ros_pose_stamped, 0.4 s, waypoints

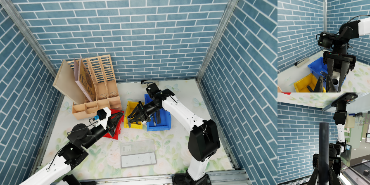R 262 -1 260, -36 90 -24, -93 -37 -1, 14. L 258 42 324, 63 -77 3, -77 -63 0, 4. Camera -61 -36 888, 62 -2 -79, -6 -100 -2
right_pose: {position: {x: 0.2622, y: -0.0011, z: 0.2604}, orientation: {x: -0.654, y: 0.437, z: 0.509, w: 0.351}}
right_gripper: {position: 0.0141}
left_pose: {position: {x: 0.2578, y: 0.0417, z: 0.3236}, orientation: {x: 0.630, y: -0.300, z: 0.648, w: 0.305}}
left_gripper: {position: 0.0035}

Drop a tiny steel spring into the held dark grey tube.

right_pose: {position: {x: 0.2624, y: -0.0013, z: 0.2604}, orientation: {x: -0.653, y: 0.437, z: 0.509, w: 0.351}}
right_gripper: {position: 0.0000}
left_pose: {position: {x: 0.2579, y: 0.0417, z: 0.3217}, orientation: {x: 0.633, y: -0.300, z: 0.645, w: 0.304}}
left_gripper: {position: 0.0009}
